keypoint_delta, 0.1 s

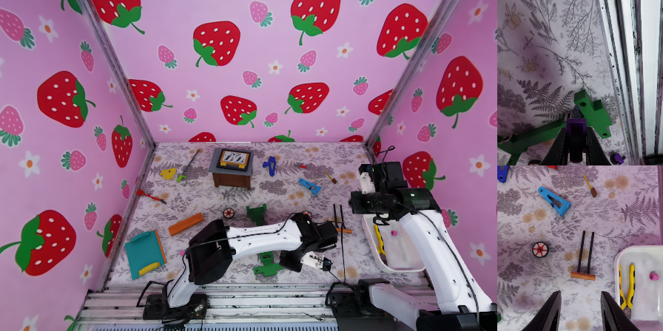R 353 664 386, -1 87 50, 100 0 1, 41. L 126 796 247, -7 100 5, -34 3 -94, 17. Camera 885, -1 77 64, 100 1 0

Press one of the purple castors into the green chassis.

R500500500496500500505500500 L492514498488498518476500486
